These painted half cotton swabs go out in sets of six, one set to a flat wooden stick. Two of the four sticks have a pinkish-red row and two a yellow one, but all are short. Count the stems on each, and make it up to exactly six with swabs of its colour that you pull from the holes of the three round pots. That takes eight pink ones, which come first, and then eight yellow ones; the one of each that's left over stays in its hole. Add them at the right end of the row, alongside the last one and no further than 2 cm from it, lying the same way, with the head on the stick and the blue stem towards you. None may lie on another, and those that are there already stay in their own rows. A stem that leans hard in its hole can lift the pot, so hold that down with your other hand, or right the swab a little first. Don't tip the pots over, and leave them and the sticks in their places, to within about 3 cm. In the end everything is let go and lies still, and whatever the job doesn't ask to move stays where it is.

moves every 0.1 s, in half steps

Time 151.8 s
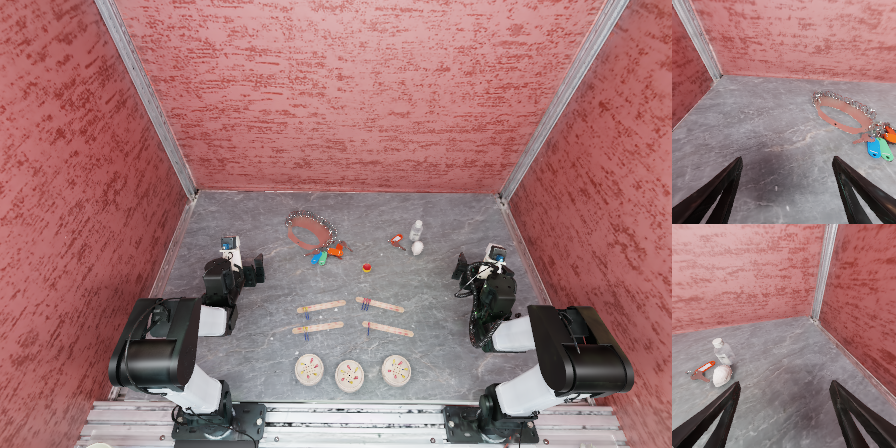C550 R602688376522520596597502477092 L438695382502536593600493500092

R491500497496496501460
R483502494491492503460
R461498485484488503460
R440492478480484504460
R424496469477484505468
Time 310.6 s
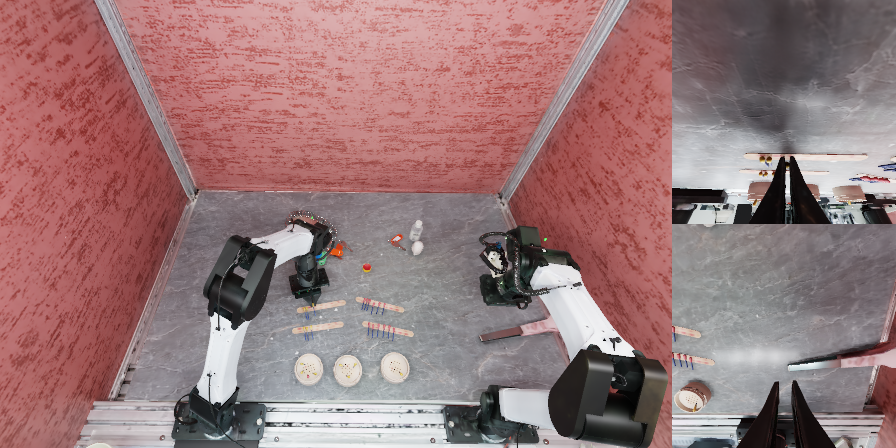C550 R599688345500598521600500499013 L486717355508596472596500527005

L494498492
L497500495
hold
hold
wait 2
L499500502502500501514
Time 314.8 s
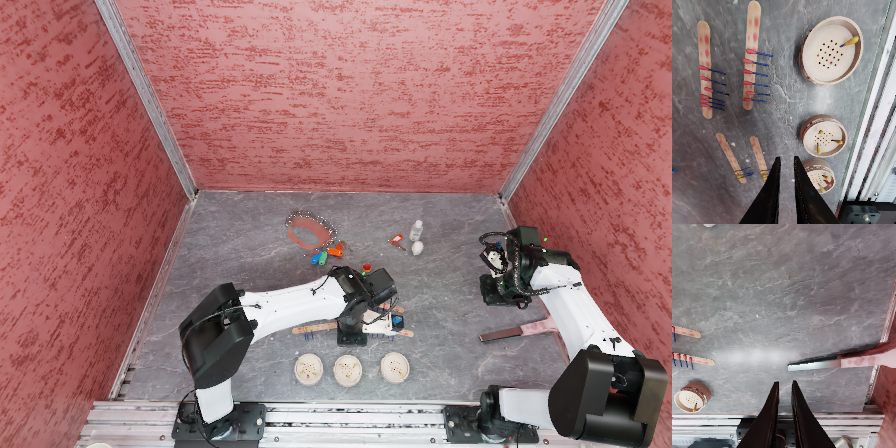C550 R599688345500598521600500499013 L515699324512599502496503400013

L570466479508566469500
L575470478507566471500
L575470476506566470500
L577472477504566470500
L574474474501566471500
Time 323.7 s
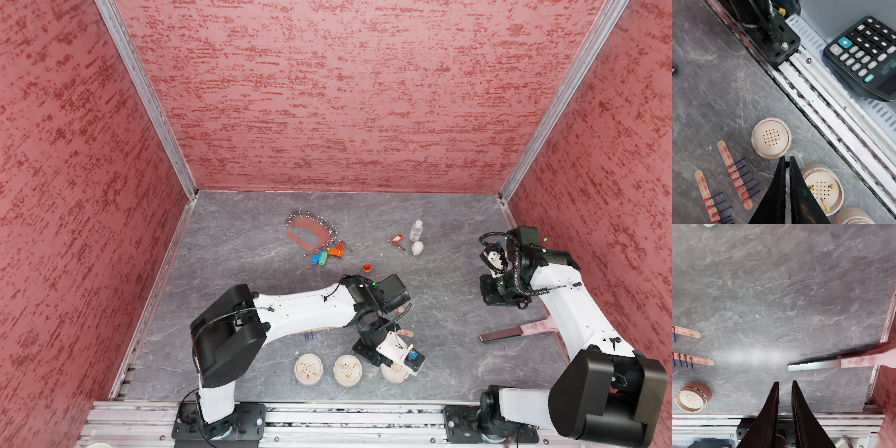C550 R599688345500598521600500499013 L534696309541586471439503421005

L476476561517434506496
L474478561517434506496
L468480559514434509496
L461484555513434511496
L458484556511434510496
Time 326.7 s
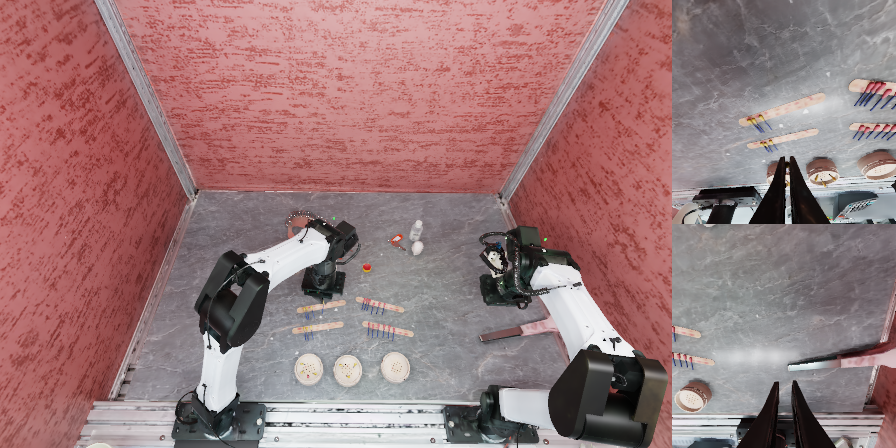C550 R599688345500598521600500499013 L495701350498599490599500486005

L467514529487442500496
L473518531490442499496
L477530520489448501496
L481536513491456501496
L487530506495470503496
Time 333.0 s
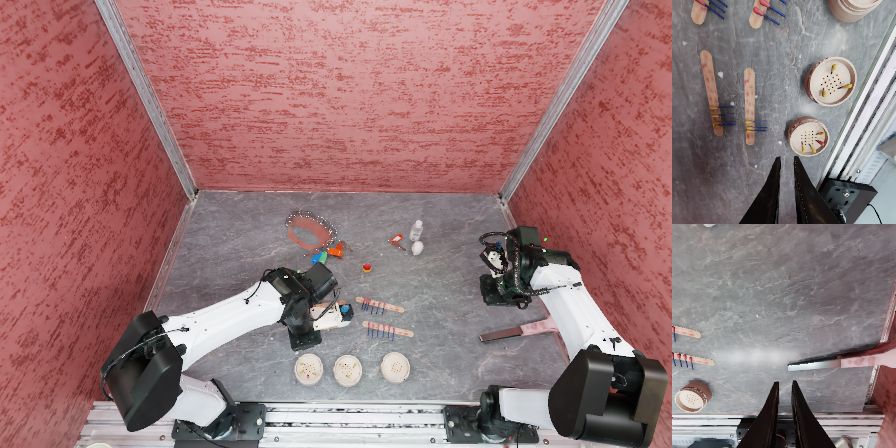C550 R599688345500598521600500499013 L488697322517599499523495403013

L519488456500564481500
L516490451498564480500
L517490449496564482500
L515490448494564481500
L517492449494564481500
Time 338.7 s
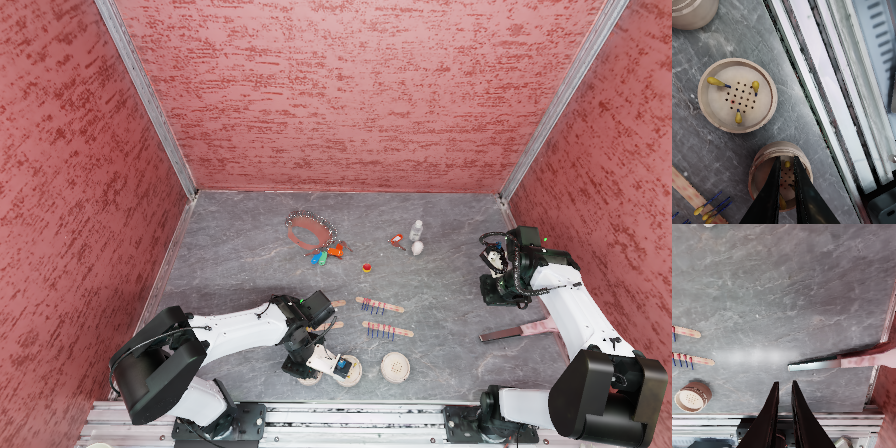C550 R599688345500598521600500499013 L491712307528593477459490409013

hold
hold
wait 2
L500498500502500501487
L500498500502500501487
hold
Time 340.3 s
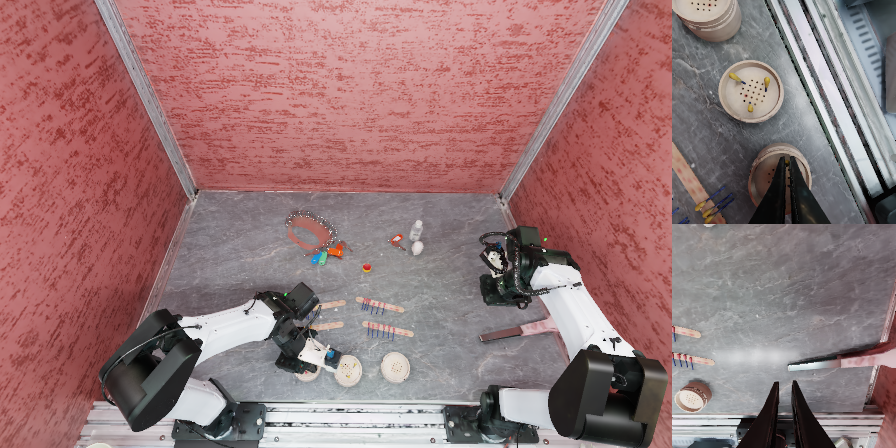C550 R599688345500598521600500499013 L490710308542587474460492409005

L529462482490508480496
L529458482492506485496
L528456484494504487496
L527456483495502490496
L524454485496496494496
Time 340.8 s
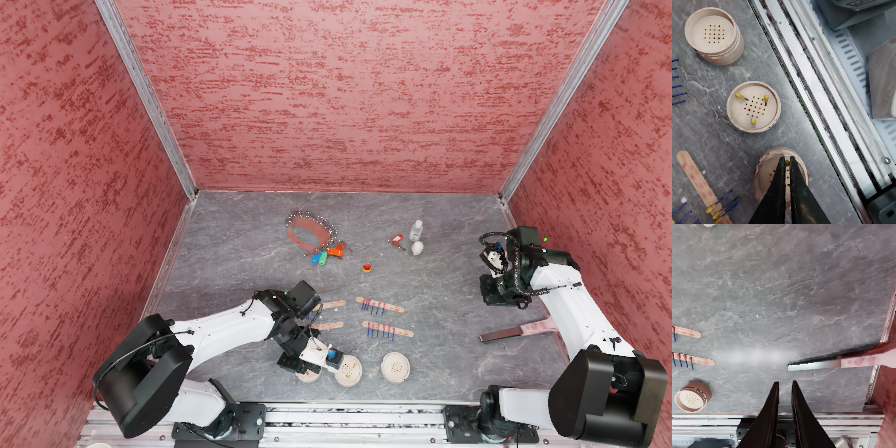C550 R599688345500598521600500499013 L493706307545585472457493410005

L523452487497492497496
L523448493497476501496
L520448498499462508496
L513454511502452513496
L507458523501446515496
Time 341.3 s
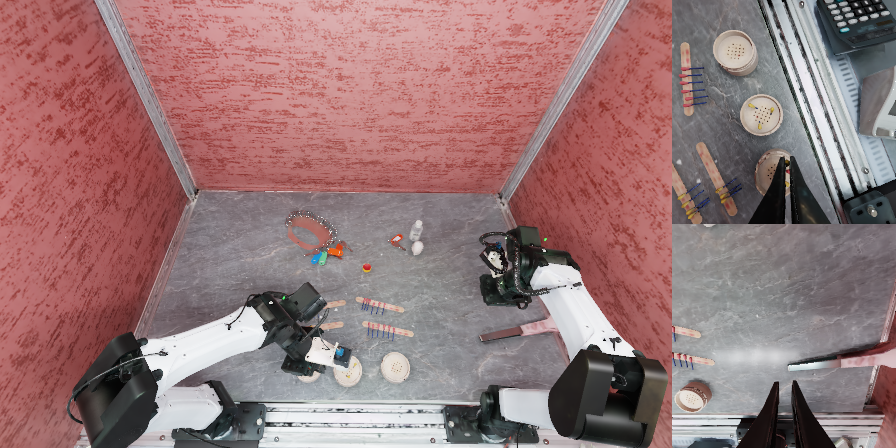C550 R599688345500598521600500499013 L496697306546587481471494405005

L503472537501442517496
L501482542500440519496
L500488544499442521496
L501490547499442521496
L503492549498442518496
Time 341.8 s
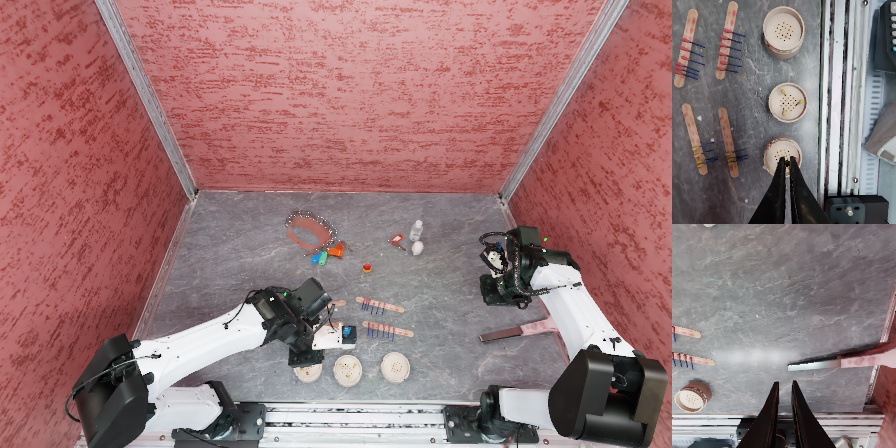C550 R599688345500598521600500499013 L495695313538592496505494400005

L501496549498442518496
L498494550498442518496
L500494552498442518496
L499494554496442518496
L495496553496440518496
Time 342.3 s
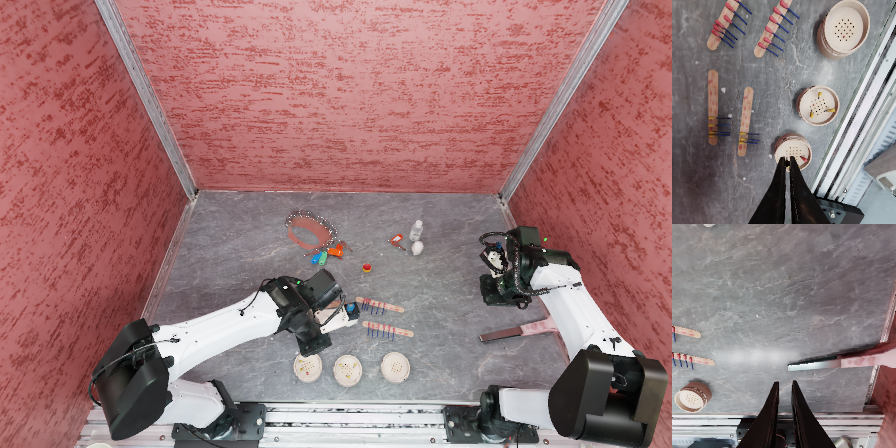C550 R599688345500598521600500499013 L495695321525597505537495407005

L493496553494440517496
L491498552494440517496
L494498551492442516496
L493500548491442516496
L493502546489442515496
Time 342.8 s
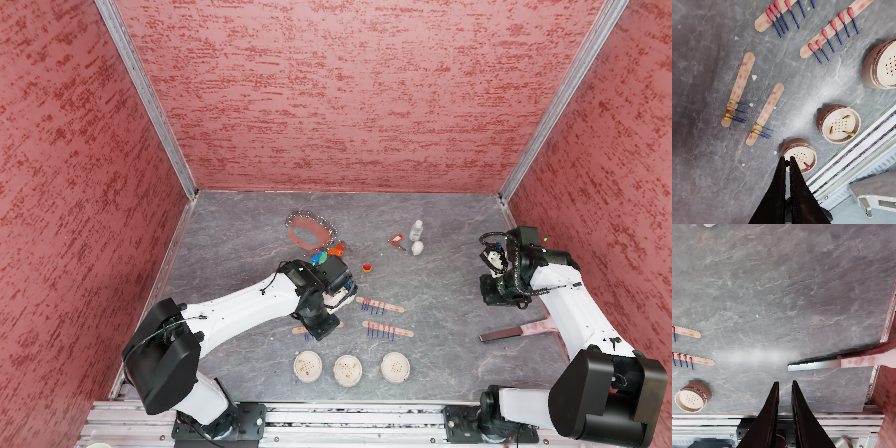C550 R599688345500598521600500499013 L494695330513599507566496425005

L489502545489442515496
L490504543487442515496
L488504542487442515496
L491506539484444511496
L493508534480444510496
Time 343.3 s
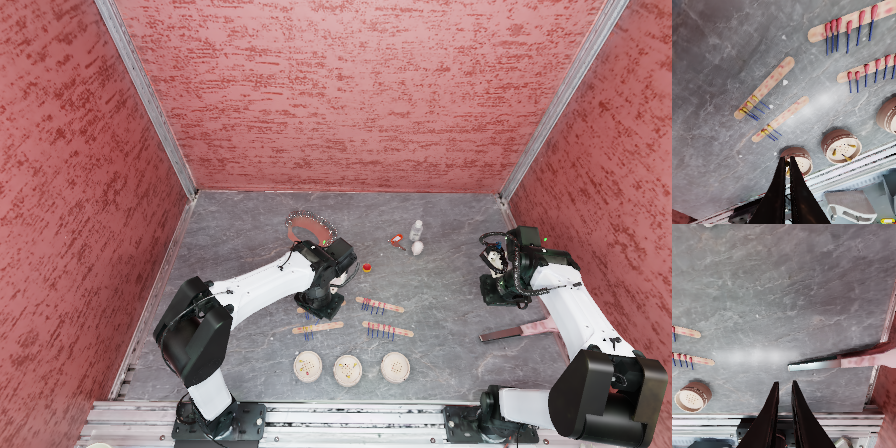C550 R599688345500598521600500499013 L494696339504600502587497451005

L492508531478444510496
L492508531478444510496
L493510529476444509496
L491512527476444509496
L492516525475444506496
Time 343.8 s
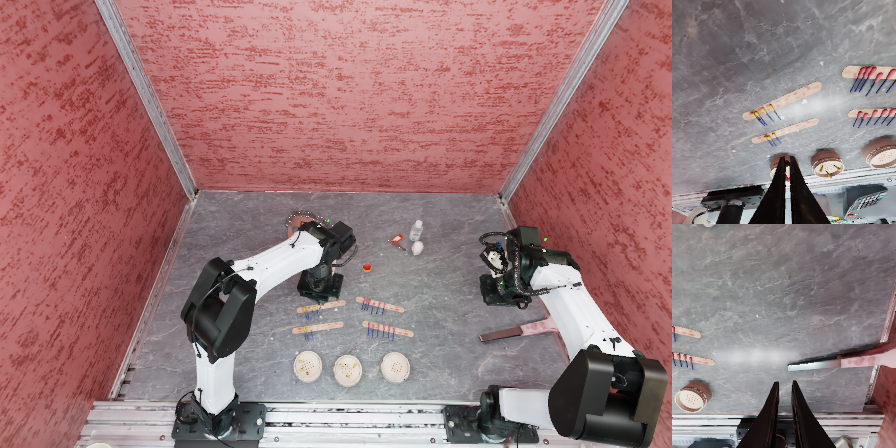C550 R599688345500598521600500499013 L493698348500600493598498482005

L492518523473444506496
L493520521472444503496
L496522520472444501496
L497526516472444501496
L498530512473444499496
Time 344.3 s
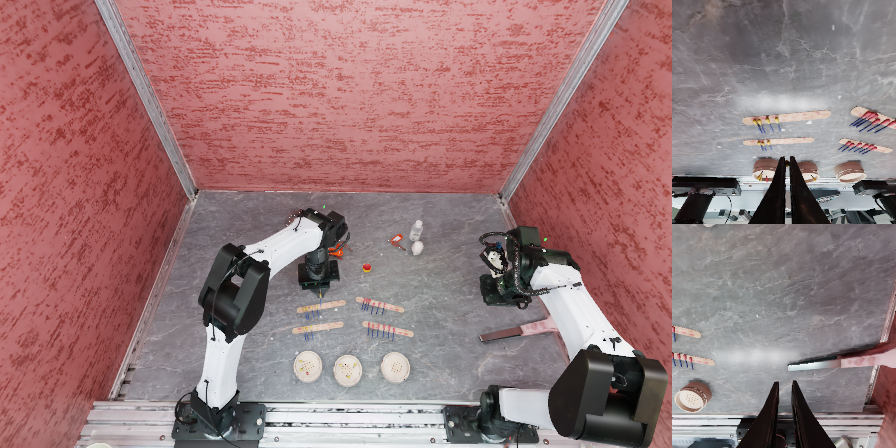C550 R599688345500598521600500499013 L492702355504598482599499514005

L501540504473450499496
L501548498475458498496
L504538495482470498496
L506538496488480498496
L503538492490488499496
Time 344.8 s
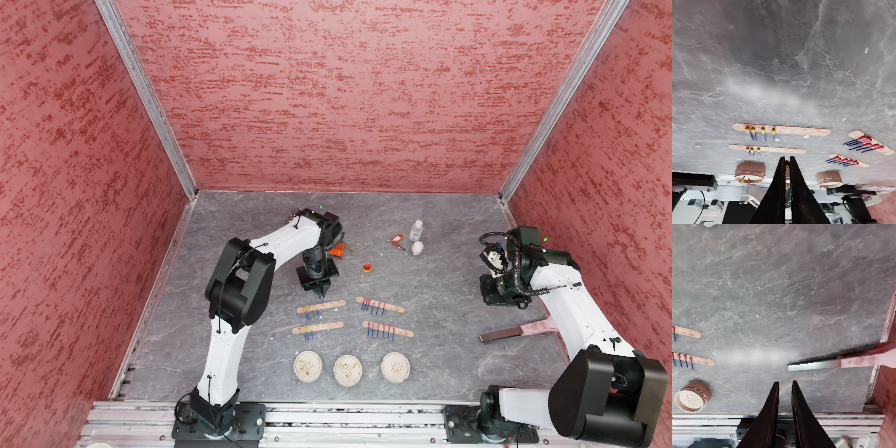C550 R599688345500598521600500499013 L492707357509597476595499532005

L499544489489492501496
L497538489489494501496
L497536491489494501496
L497534491489494501496
L495536490489494501496
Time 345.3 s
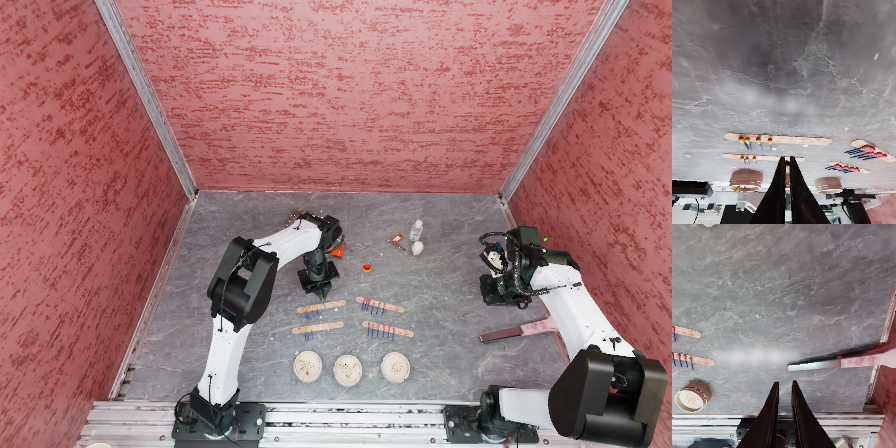C550 R599688345500598521600500499013 L493711357510597476594498533005

L494536487489494503496
L494534487489496503496
L496534488491496503496
L494530487491496503496
L494526485489496503496
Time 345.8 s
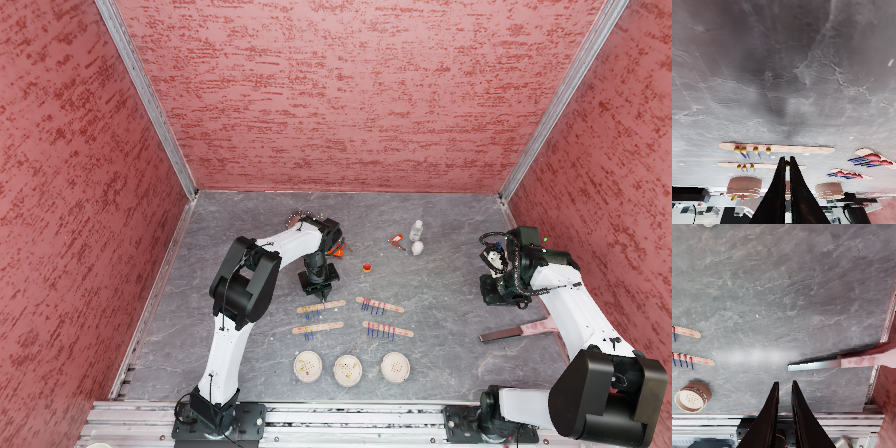C550 R599688345500598521600500499013 L493714357510597476594498533005

L494522485489496503496
L494520485489496503496
L494518485491496503496
L494518485491496503496
L494516487491496501496
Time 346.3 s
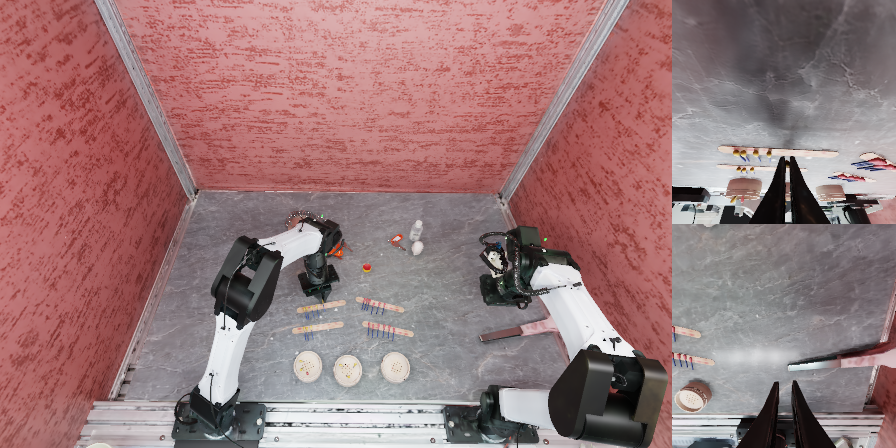C550 R599688345500598521600500499013 L493715357510596475594499534005

L495510490493496502496
L496504494
hold
hold
hold
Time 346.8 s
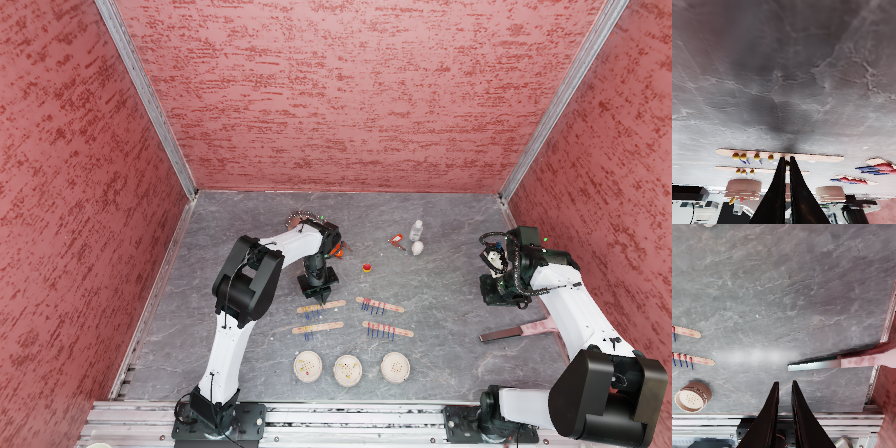C550 R599688345500598521600500499013 L493717356510596472594501535005

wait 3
L499498497500500500514
L499498497500500500505
hold
L501496503
L506472508505500497500
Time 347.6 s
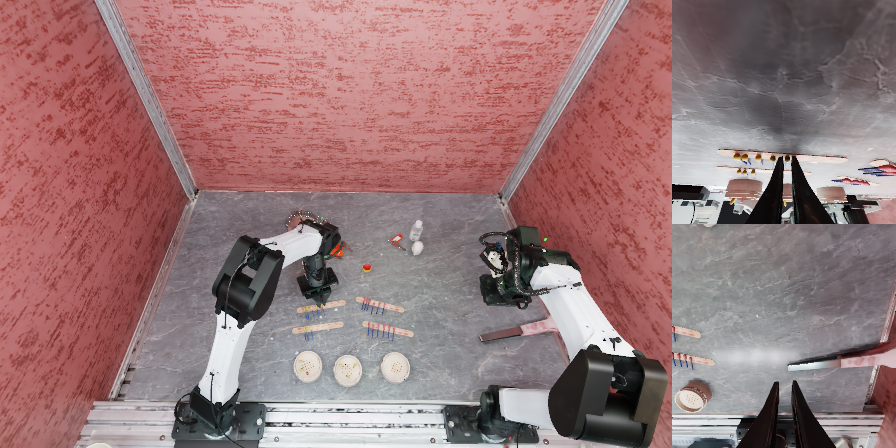C550 R599688345500598521600500499013 L492717355509595471593501535008

L508446513508500494500
L510438509511514497500
L514430509518528497500
L511434497521542501506
L507442485522552503506
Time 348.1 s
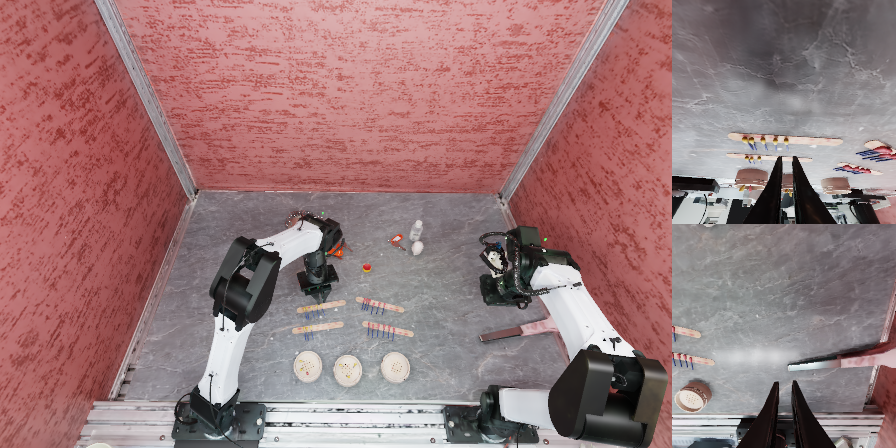C550 R599688345500598521600500499013 L492711354506596473596501527012

L511450480524558504500
L511456480525560502500
L508462482525560502500
L509466486525560500500
L511466487528560499500
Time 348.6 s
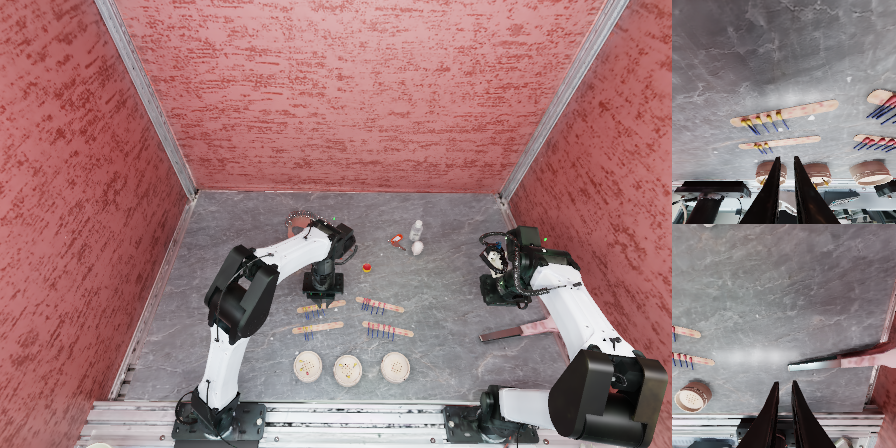C550 R599688345500598521600500499013 L494706348498598481600501495013

L513466487528562497500
L516466489530562493500
L521468492530562491500
L521470492530560491500
L523472493528560490500
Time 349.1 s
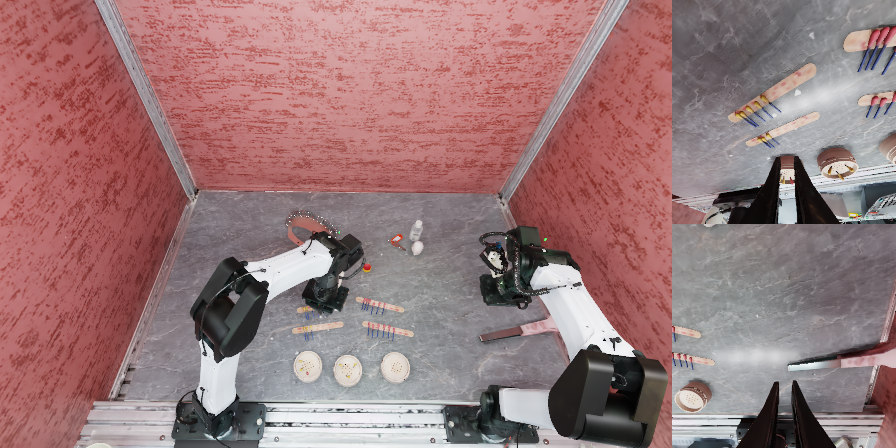C550 R599688345500598521600500499013 L495703342495600491593501462013

L525472494529560489500
L527472494530560487500
L528472492528560484500
L530472493528562484500
L533474490525562481500
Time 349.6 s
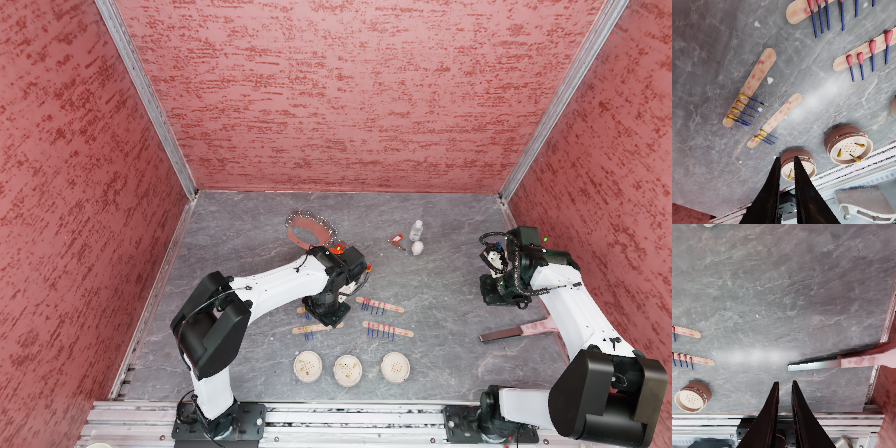C550 R599688345500598521600500499013 L497701336499600499577500437013

L537474489524562478500
L538474487522562478500
L540474486523562476500
L541474484521562475500
L542474482521562473500
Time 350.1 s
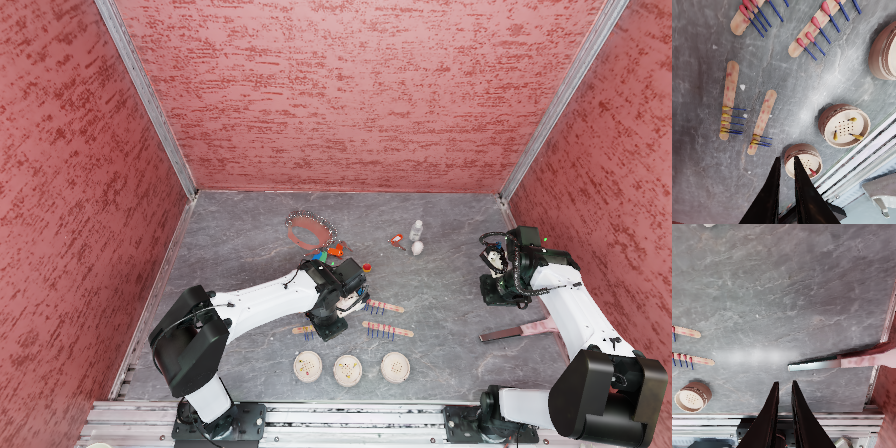C550 R599688345500598521600500499013 L498699329508600504550500413013

L544474483520562473500
L544474481518562472500
L546472482516562470500
L547474480516562470500
L545474477514564469500
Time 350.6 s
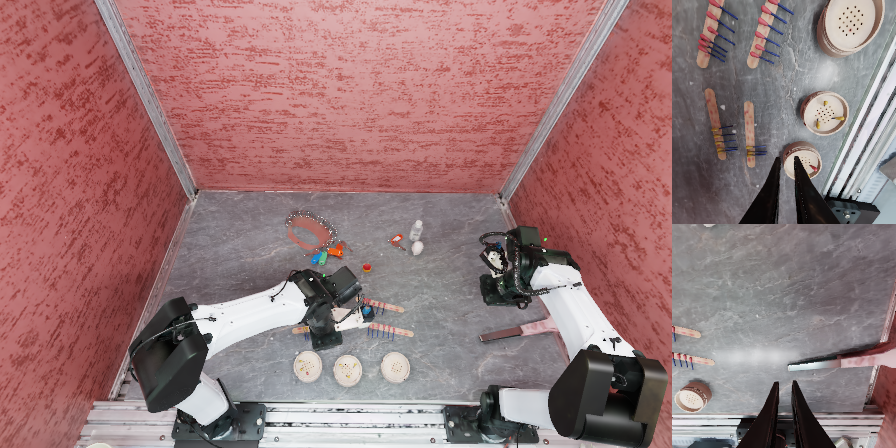C550 R599688345500598521600500499013 L500698323519598502519499402013

L548472476514564469500
L548472476513564468500
L548472476511564468500
L547474473509564467500
L544474470507564466500
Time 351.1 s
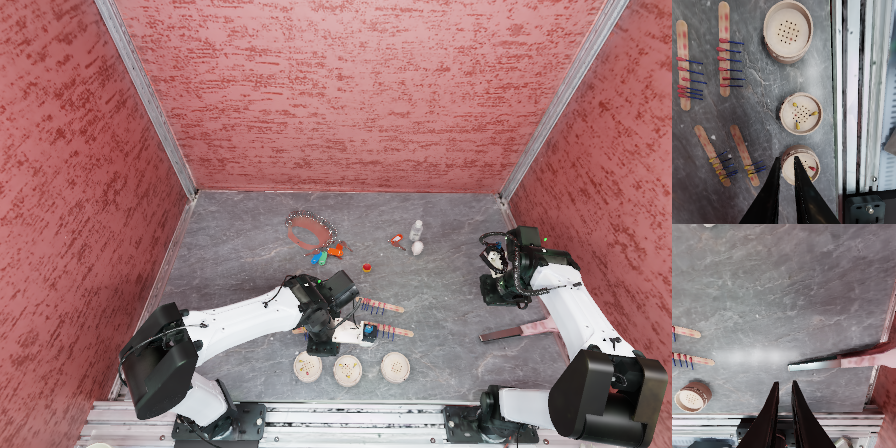C550 R599688345500598521600500499013 L503697317527596495490497401013

L542480468504564470500
L541484465501564473500
L542482468499564470500
L545480466499564470500
L545478466497564470500
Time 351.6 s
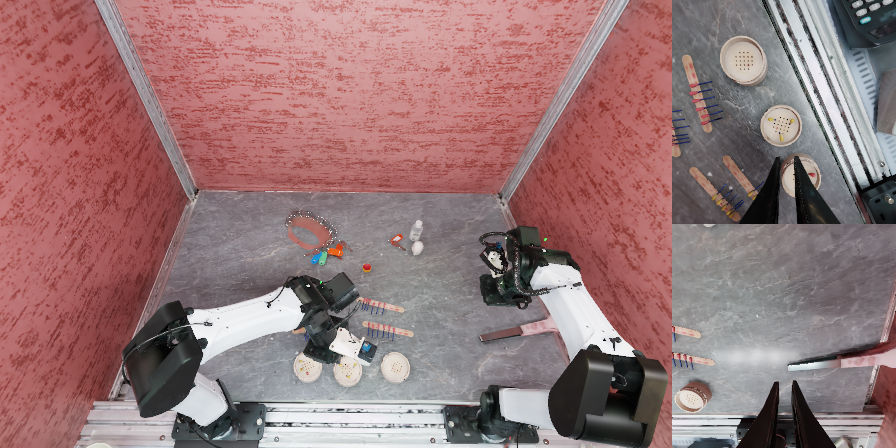C550 R599688345500598521600500499013 L505697311533592480458495409013

L546476469495562469500
L547478467497556472500
L545482466497550472500
L538494475499538477500
L534502486501526479500
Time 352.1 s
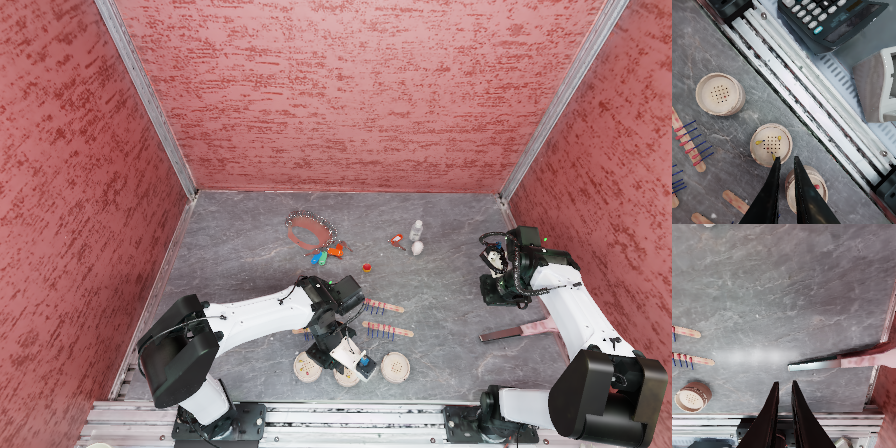C550 R599688345500598521600500499013 L508698305532588465434495425013

L529508495502516482500
L528510497504512482500
L525512495503510484500
L526512498502508486500
L527512501502508486500
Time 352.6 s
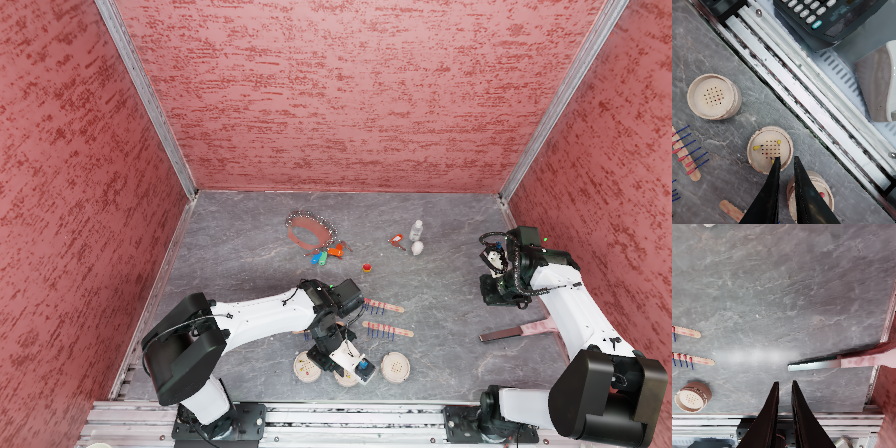C550 R599688345500598521600500499013 L508701305533588465432495427013

L527512501502508486500
L526510498502508486500
L526502498503508484500
L526498498503508484500
L526494498502508486500
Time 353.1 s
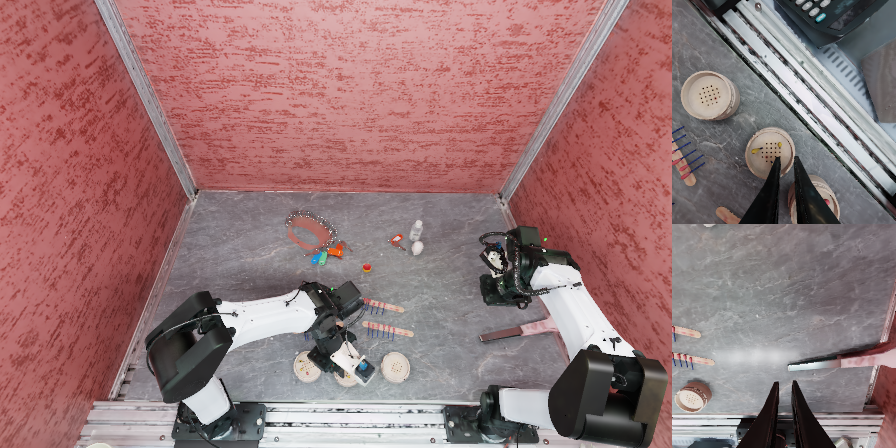C550 R599688345500598521600500499013 L508703305533588465432496427013

L524494497502508486500
L524492497502508486500
L524492497502508486500
L520494498502508488500
L513496498501506492500
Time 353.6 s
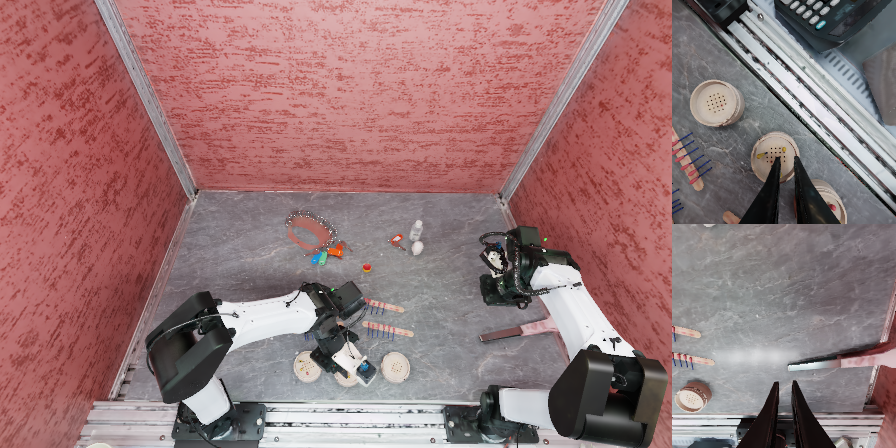C550 R599688345500598521600500499013 L510703305536586464430499428013

L508498501
L504500499
hold
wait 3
L501508503
L501516503
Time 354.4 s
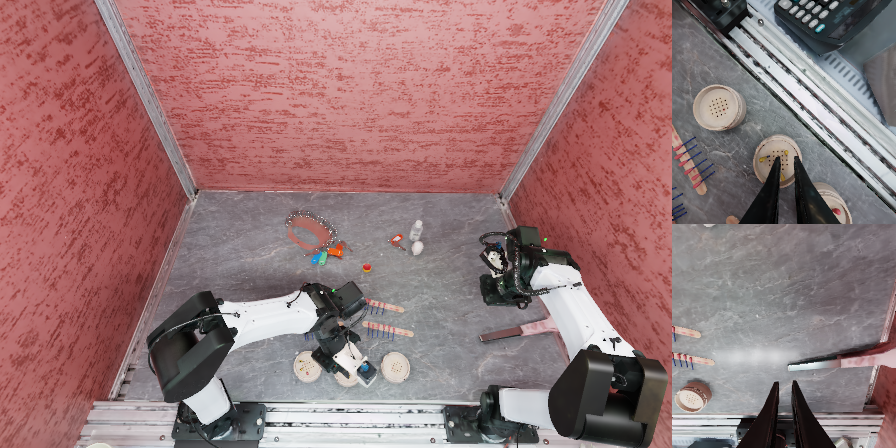C550 R599688345500598521600500499013 L511703304537586464429501429013

L501524503
L499528502
L498524499
L498522499
L500520500
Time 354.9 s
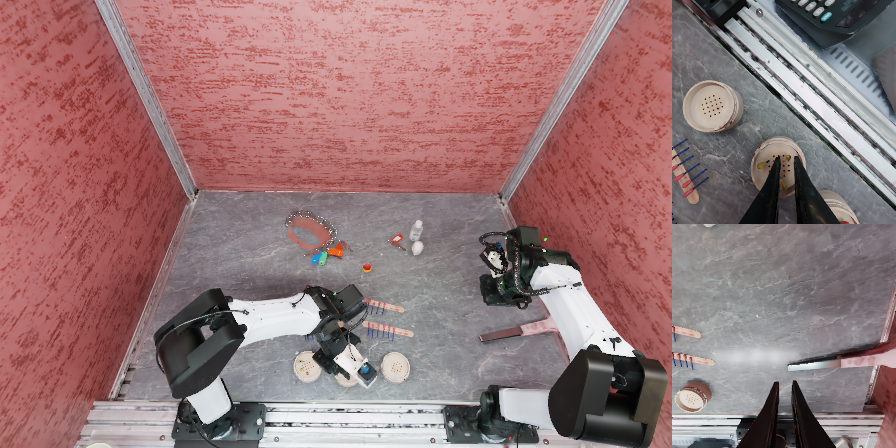C550 R599688345500598521600500499013 L512707305537586464429501429013

L498522499
L498518499
L498516499
L498516499
L496516499
